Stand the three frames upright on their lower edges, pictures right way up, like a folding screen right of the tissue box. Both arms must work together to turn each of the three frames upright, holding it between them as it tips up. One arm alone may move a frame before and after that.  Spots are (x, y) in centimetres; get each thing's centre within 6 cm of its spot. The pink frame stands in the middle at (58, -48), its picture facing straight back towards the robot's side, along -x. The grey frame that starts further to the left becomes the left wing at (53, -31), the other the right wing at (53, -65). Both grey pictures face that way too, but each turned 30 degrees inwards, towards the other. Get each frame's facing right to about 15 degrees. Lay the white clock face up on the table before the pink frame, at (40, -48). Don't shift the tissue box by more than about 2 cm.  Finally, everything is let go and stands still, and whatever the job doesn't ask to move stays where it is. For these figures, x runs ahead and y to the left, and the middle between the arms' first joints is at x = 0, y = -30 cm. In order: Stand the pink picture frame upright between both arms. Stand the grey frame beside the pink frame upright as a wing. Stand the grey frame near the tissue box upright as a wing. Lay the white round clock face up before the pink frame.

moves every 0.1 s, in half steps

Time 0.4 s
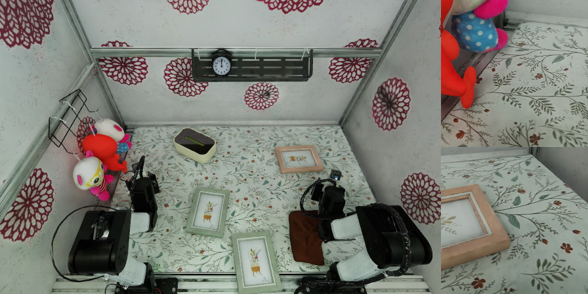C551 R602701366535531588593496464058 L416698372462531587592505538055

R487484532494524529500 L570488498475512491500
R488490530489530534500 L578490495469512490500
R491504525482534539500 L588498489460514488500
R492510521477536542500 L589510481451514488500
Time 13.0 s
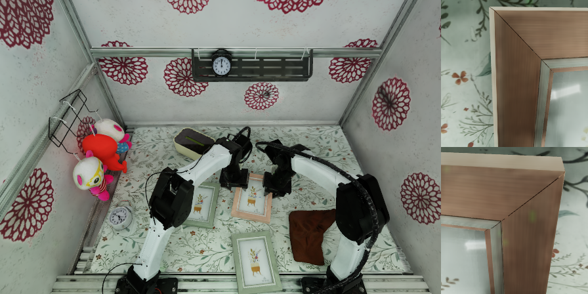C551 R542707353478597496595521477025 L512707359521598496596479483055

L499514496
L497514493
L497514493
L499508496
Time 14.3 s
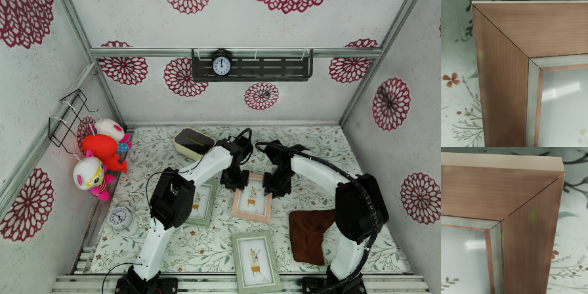C551 R542708353478597496595520477025 L513709358522597495596478481026

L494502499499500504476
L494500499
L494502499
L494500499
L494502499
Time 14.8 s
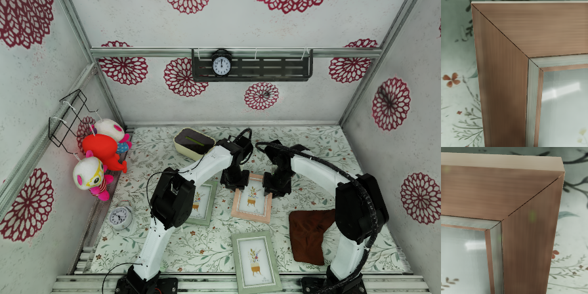C551 R542708353478597496595521477025 L513709358521598494596478481026

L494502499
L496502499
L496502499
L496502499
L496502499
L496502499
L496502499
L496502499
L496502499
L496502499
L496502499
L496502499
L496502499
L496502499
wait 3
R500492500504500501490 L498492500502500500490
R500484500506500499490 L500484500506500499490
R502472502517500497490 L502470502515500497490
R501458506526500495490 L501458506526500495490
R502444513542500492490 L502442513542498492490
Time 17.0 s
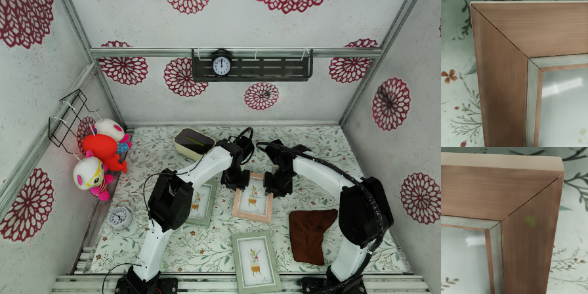C551 R543704352480598501596520478025 L514705358523597500595478479026

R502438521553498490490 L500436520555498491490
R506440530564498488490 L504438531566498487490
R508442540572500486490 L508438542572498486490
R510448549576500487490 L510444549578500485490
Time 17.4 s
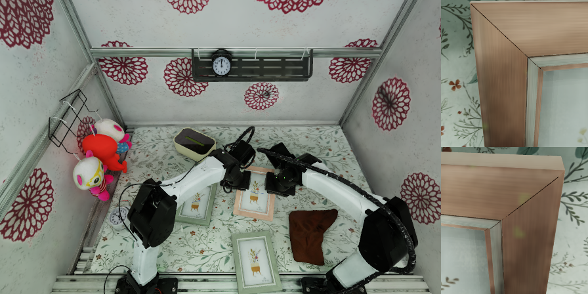C551 R544695352486595528597519485025 L515697358528592527594478475026

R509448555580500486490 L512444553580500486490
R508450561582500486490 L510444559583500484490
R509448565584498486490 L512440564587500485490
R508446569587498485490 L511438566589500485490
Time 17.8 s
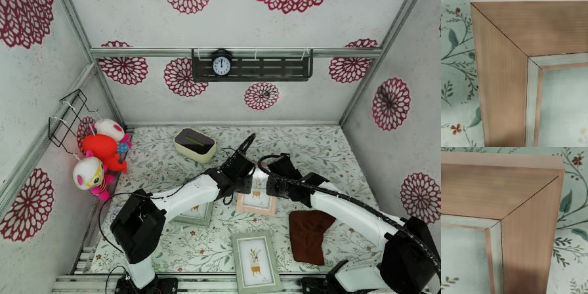C551 R546691356492581558599515493025 L517693361534575556593481469026

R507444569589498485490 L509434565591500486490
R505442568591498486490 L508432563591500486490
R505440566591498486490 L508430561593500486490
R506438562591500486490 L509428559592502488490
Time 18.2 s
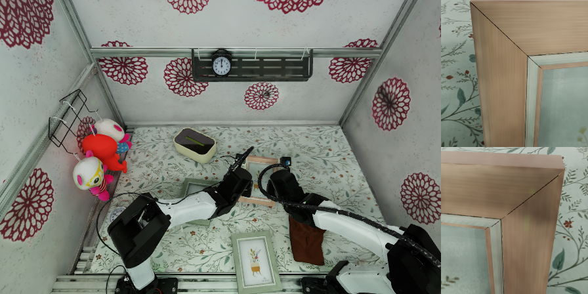C551 R547689361495556583600510500025 L518692367537548580593486465026

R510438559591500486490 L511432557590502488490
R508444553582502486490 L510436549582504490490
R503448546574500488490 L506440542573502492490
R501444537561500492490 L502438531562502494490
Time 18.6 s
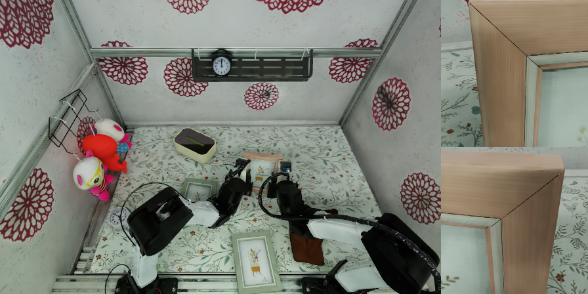C551 R549689367497529596600502502025 L520691373538520590592491463026

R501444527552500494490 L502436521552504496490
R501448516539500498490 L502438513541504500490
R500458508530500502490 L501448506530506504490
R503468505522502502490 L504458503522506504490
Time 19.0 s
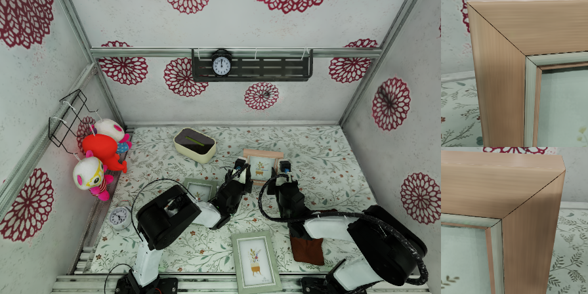C551 R549684369497516599600498504025 L520687375537507593593493463026

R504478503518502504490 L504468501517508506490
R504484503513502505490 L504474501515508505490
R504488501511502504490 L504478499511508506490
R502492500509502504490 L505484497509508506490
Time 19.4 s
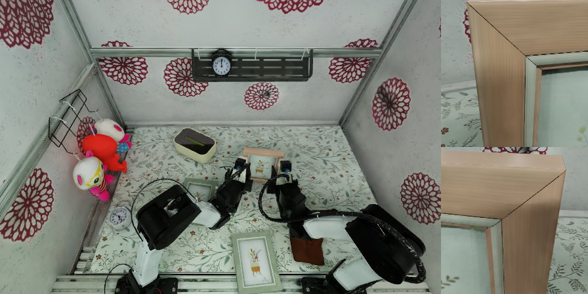C551 R549682370496512599600499504025 L520685375537503593593496463026

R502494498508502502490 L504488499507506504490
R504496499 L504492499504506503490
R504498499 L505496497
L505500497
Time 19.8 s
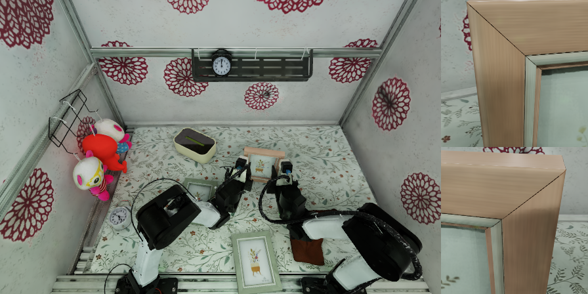C551 R549682369497509600600501503025 L520683375538501592592499462026

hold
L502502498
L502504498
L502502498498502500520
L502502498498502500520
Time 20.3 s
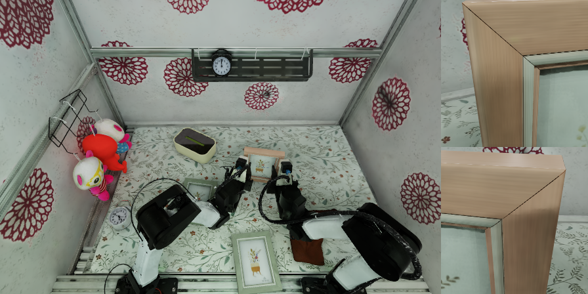C551 R549682369497509600600498503025 L519685375539503592592502461035

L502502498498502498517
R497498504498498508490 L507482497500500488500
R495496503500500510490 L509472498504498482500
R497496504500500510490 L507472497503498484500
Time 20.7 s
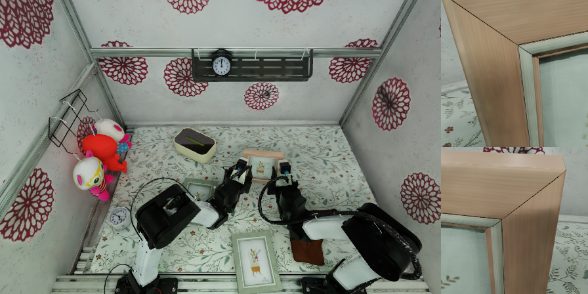C551 R549683369498510599600495503025 L519687375540506592592504460044

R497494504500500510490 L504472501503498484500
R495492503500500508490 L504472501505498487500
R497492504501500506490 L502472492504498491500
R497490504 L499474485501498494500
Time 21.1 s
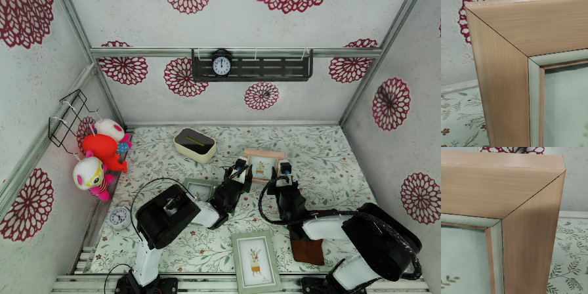C551 R549683369498511599600498503025 L520686375540504592592500460044

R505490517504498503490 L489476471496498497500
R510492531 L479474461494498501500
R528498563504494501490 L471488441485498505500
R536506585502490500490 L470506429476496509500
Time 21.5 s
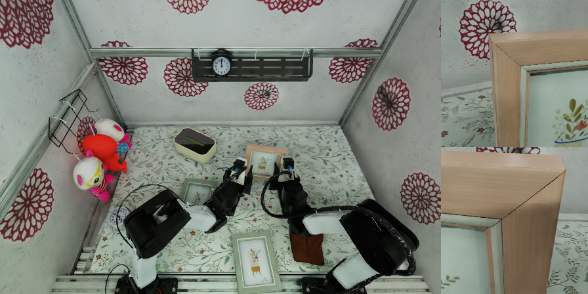C551 R553683375498512599600500502025 L518679368541504591591496460044

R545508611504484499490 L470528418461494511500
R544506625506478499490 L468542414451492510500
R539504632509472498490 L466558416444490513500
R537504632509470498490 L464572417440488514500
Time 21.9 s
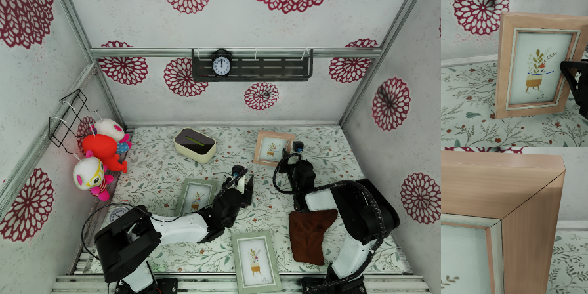C551 R566687397496512599600502504025 L518677355541519589591486461044

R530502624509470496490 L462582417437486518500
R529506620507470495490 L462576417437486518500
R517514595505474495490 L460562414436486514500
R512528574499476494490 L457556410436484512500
